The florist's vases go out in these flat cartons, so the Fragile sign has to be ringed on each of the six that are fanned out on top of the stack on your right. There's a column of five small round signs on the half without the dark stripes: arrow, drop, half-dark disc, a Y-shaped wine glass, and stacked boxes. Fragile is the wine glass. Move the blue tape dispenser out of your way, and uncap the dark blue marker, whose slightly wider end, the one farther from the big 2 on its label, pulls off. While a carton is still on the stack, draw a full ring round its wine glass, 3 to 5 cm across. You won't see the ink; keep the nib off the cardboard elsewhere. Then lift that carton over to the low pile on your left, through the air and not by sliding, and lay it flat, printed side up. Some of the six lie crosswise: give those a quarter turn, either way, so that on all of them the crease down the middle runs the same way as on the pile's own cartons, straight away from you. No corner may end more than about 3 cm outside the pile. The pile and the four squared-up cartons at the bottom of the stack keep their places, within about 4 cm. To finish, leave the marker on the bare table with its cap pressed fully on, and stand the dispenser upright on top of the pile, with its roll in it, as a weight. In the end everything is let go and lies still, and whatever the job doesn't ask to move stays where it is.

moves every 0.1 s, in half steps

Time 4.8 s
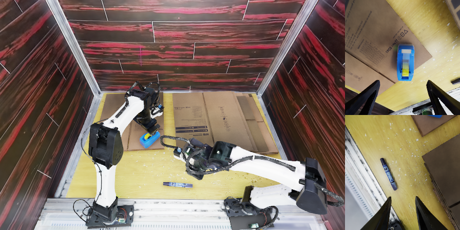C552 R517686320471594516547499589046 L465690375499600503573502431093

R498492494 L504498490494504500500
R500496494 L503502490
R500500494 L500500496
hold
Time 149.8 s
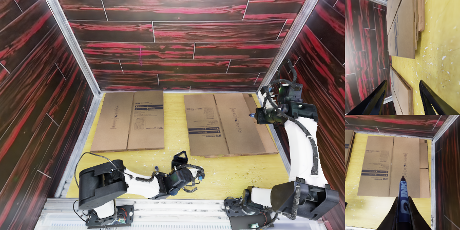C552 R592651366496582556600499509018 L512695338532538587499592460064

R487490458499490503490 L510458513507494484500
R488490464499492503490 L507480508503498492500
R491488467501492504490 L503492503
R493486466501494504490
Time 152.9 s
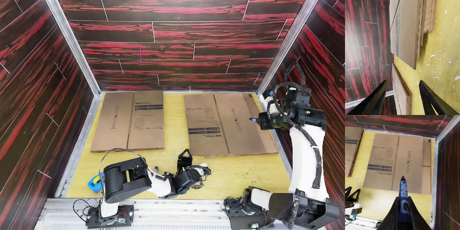C552 R590648358491582557599501514018 L517701344521531593501595468064

L503526497507494501500
L505526496505496502500
L505528496505496502500
L503526497505496502500
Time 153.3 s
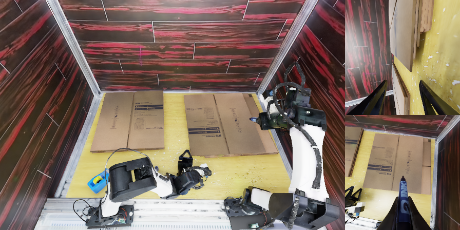C552 R590648358491582557599501514018 L517704344520530593501595469064

L502522495505496502500
L500518494
L500514494
L501512493
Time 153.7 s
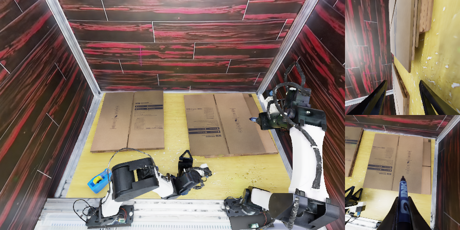C552 R590648358491582557599501514018 L517704344519529594502595470064

L500514494
L500516494
L498514494
L499508496
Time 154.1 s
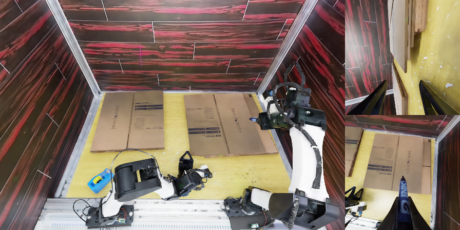C552 R590648358491582557599501514018 L517706343518528594500596471064

hold
hold
hold
hold
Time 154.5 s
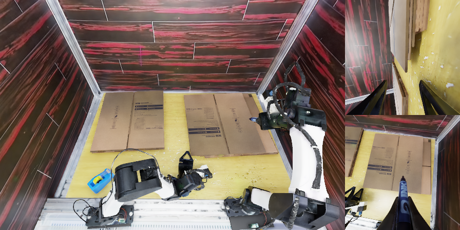C552 R590648358491582557599501514018 L517706343518528594501596472064

hold
L507502512498502501500
L516502524
L518500534
L517502538
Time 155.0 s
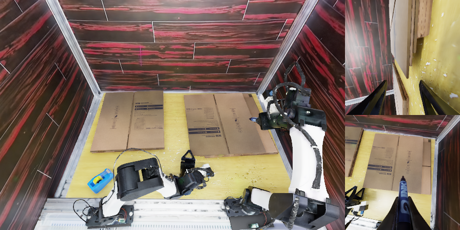C552 R590648358491582557599501514018 L520705346518527594501596472064

L513504542
L515506543496506501500
L516508541496506501500
L516508539497504503500
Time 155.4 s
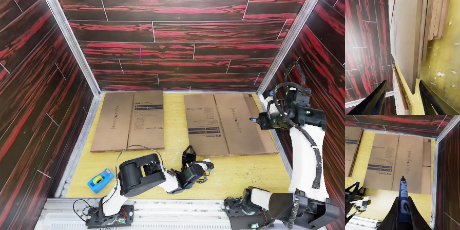C552 R590648358491582557599501514018 L522706352517528594500596472064

L512480530500504500500
L508452520502502499500
L504444509513502495480
L505434507522502491480
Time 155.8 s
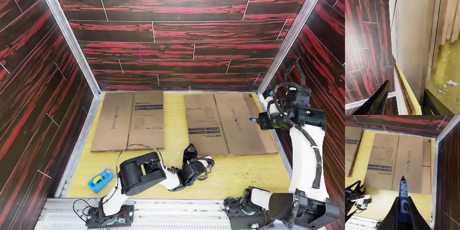C552 R590648358491582557599501514018 L523703354518526595499597474050

L503438501528500489469
L495450498531498492479
L491474493529498497471
L491494488524500501482
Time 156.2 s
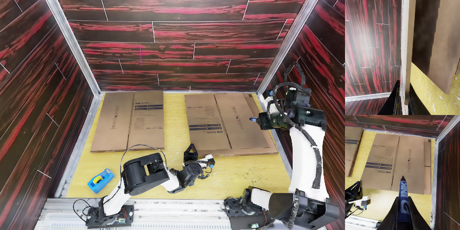C552 R590648358491582557599501514018 L524698355518512598502599487010

L490506491513500506486
L491510493503502507494
L491472495499502509495
L491440495497502510495
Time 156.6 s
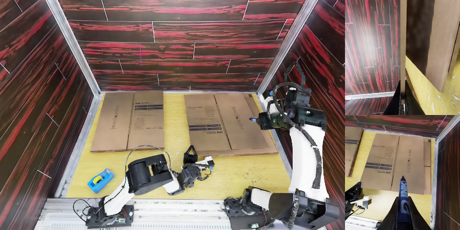C552 R590648358491582557599501514018 L523698354518509598499600491005

L478410498499504507495
L466392501499506503495
L445408509500508496495
L432422514500508489495
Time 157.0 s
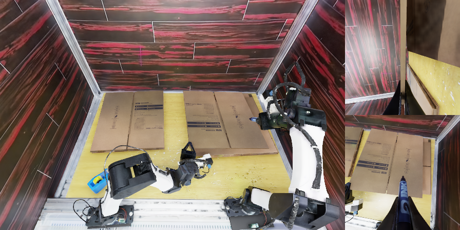C552 R590648358491582557599501514018 L518686353519512597493599490005

L426440521499506487495
L420448521500506489495
L423446518501508487495
L426446514501510487495
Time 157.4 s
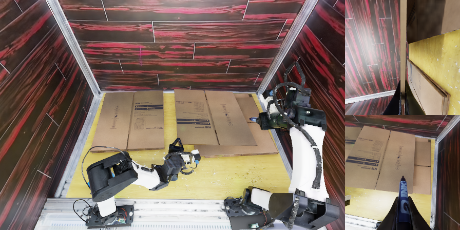C552 R590648358491582557599501514018 L504683356518515597491599487005

L428444514502510484495
L428446514502510484495
L429452511503510486495
L426456508501512487495
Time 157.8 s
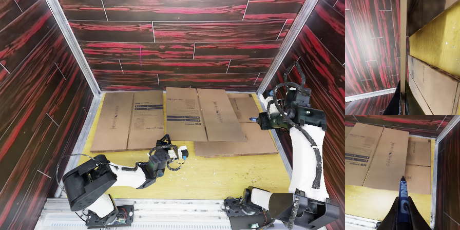C552 R590648358491582557599501514018 L490679359519516597492599485005

L425460506502512488495
L430462502502514488495
L431464500502514488495
L431468495502516488495
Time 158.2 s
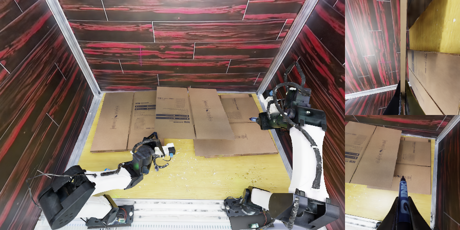C552 R590648358491582557599501514018 L475677361519519596492598483005

L437472493502516488495
L437472493504518488495
L438474490504520488495
L442474489506520487495
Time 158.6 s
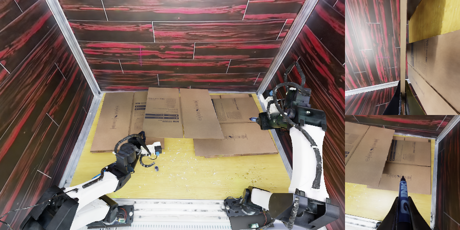C552 R590648358491582557599501514018 L460676362519521596494598480005

L446470489508520488495
L449468490508522488495
L451468490511524489495
L448466488512522491495
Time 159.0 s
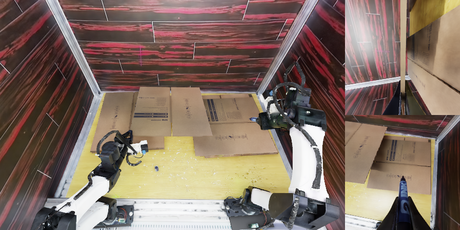C552 R590648358491582557599501514018 L446675362520520596497598480005

L451468490512522493495
L451466490513524495495
L478468489513524495495
L477466492514522497495
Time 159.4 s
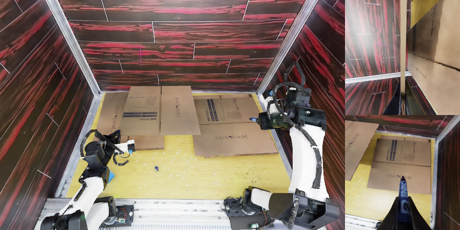C552 R590648358491582557599501514018 L433675362520520596498598480005

L471466497514520497495
L451462500514518499495
L458452504517514500495
L463442504520516503495
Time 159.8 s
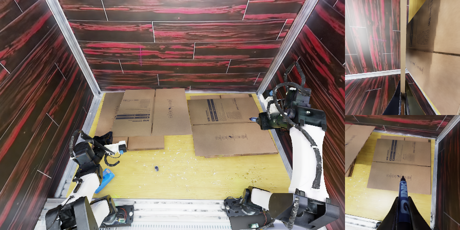C552 R590648358491582557599501514018 L422677362519523596501597477005

L460444501520518503495
L446452500518518501495
L457456500516514502495
L461458498515514505495
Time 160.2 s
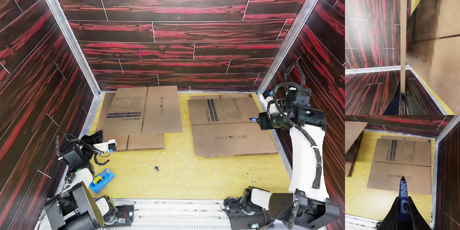C552 R590648358491582557599501514018 L411676363518521596501598478005

L458458497514514503495
L445464496512512502495
L449468497510508503495
L461468494510510503495
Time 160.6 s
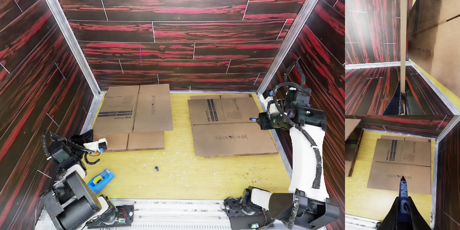C552 R590648358491582557599501514018 L399674364515520597501598480005

L472470494509512501495
L474476493506512500495
L478478494506510498495
L486480493506512498495
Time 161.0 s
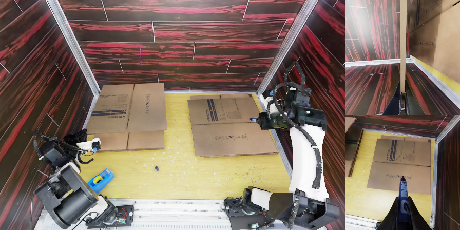C552 R590648358491582557599501514018 L392673364514519597499598481005

L493482492505512496495
L497482493505512496495
L499480492505510496495
L499480492503510497495
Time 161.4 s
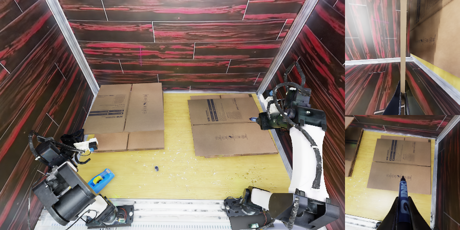C552 R590648358491582557599501514018 L389673364514519597499598481005

L499482492502510495495
L500484494502510495495
L503486492504510494495
L510486492504512494495
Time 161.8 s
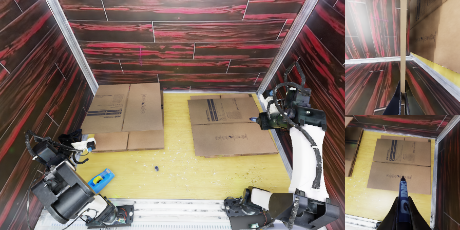C552 R590648358491582557599501514018 L387673363513519597499598481005

L512484493504512494495
L513482495505512496495
L513482495505512496495
L512482493504512494495
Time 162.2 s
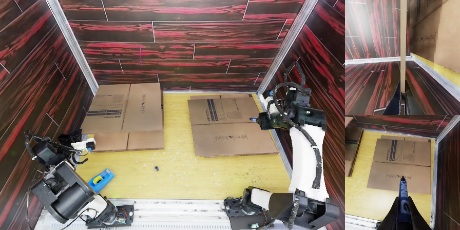C552 R590648358491582557599501514018 L387672363514519597499598481005

L513484495504510494495
L513490495502508495495
L511494496500504496495
L506494498
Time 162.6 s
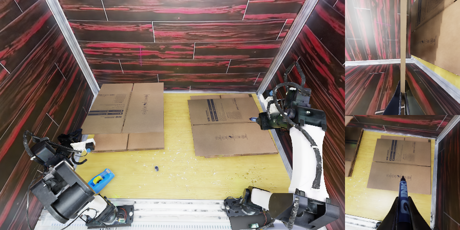C552 R590648358491582557599501514018 L388672363519517597500598482005

L502494499
L499494498
L500494500
hold
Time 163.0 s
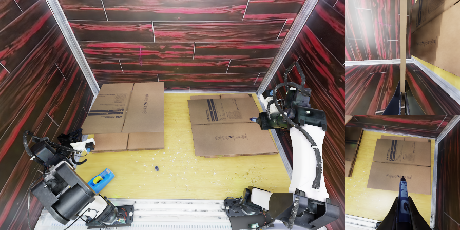C552 R590648358491582557599501514018 L389671363519517597501598482005

hold
hold
hold
L494516502508500510495
L489532504517498517495
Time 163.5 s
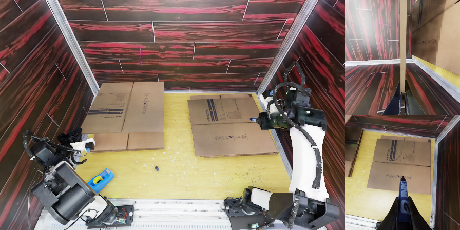C552 R590648358491582557599501514018 L388670363518515597499599485005

L491564504517498515495
L495590498512498508495
L497560497510498509495
L498550494507498508495
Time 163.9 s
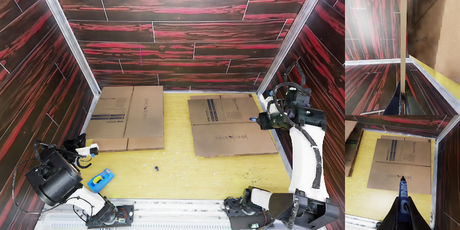C552 R590648358491582557599501514018 L387683363517513598498599487005

L500554494506498504495
L501560493
L506576487488496492507
L507574486482496492500
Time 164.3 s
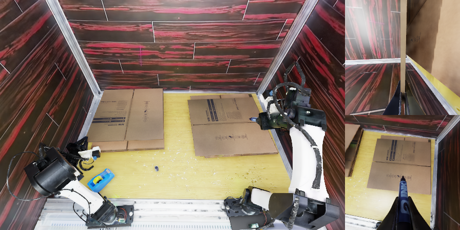C552 R590648358491582557599501514018 L387691363517513598499599487005

L505572481471492492514
L507582475459488488505
L505572474454486493508
L503556475454486499500
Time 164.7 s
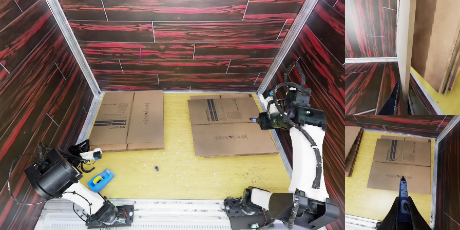C552 R590648358491582557599501514018 L387697361514526595505596473015

L498552479455484501514
L496556480455484501510
L501562482455486496517
L503560481458488493513
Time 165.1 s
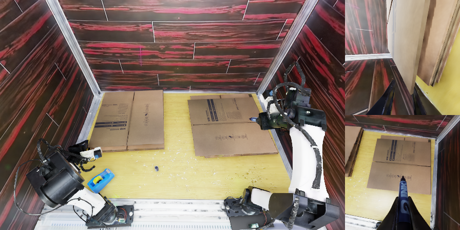C552 R590648358491582557599501514018 L386701360508542590509590457036

L508546467470490488507
L512530450483492483500
L515522436485492478500
L522526425484490472500
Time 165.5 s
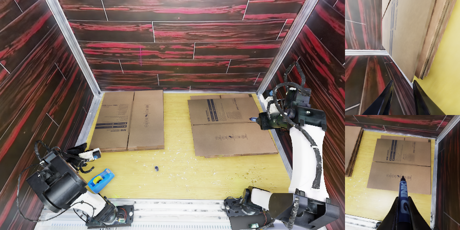C552 R590648358491582557599501514018 L385701355505548587517586452039

L523500445487496479515
L525474466493500488515
L519452484496502495508
L512462491
